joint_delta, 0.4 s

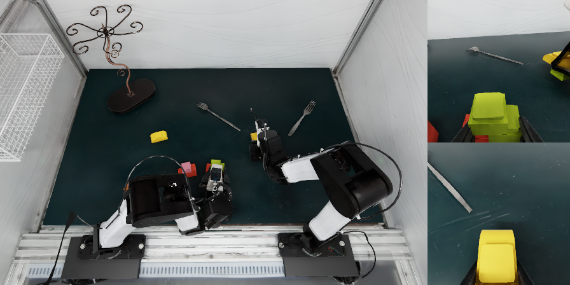R joints 26 96 28 29 13 10, 355 -174 40, 78 13 -61, 17 -99 1, 31. L joints -76 127 39 66 -68 -19, 241 -21 47, 98 -12 -14, -12 -99 -3, 46. Camera -115 -15 861, 50 1 -87, -1 -100 -1

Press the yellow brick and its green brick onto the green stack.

R499530495531496503469 L501522506527501498496
